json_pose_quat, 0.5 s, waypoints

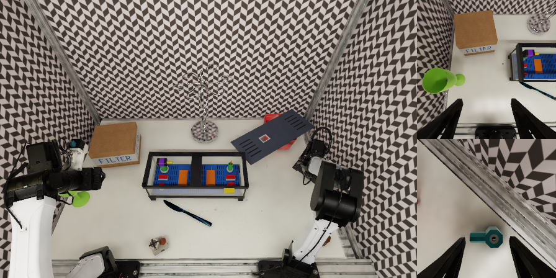R 382 -481 34, 36 -36 -86, -72 -69 -1, 73. L 236 348 266, 58 0 -82, 0 -100 0, 77. Camera -119 -37 889, 63 0 -78, 0 -100 -1
{"right": {"position": [0.382, -0.481, 0.034], "rotation": [0.099, 0.888, -0.378, 0.244], "gripper": 0.073}, "left": {"position": [0.236, 0.348, 0.266], "rotation": [0.001, 0.953, 0.000, 0.303], "gripper": 0.077}}

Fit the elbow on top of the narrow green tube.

{"right": {"position": [0.388, -0.484, 0.023], "rotation": [0.097, 0.889, -0.373, 0.248], "gripper": 0.074}, "left": {"gripper": 0.076}}
